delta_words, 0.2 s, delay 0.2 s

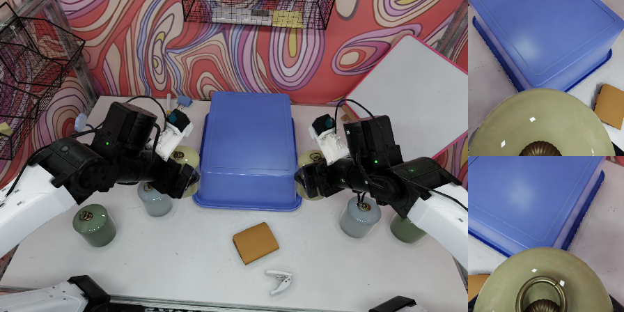R 182 526 397, -31 72 62, 89 0 45, 80. L -113 506 388, 44 72 53, 78 -1 -63, 80. Camera 736, 0 77 64, 100 0 0

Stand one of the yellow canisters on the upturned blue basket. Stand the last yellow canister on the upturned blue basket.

R left 21 up 40 away 81 tipaway 7 ccw 2 tipleft 3 close 14 L right 30 up 29 away 79 tipaway 6 ccw 2 tipright 4 close 14
